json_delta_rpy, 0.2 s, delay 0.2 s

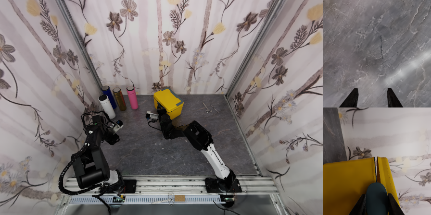R 512 71 127, 97 22 6, -5 -7 100, 32. L 270 362 78, 28 -20 -94, -58 -82 0, 41. Camera -131 62 897, 63 -1 -77, -1 -100 1

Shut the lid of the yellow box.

{"right": {"rotation": {"roll": 0.5, "pitch": 0.1, "yaw": 0.4}, "grip": 0.21}}
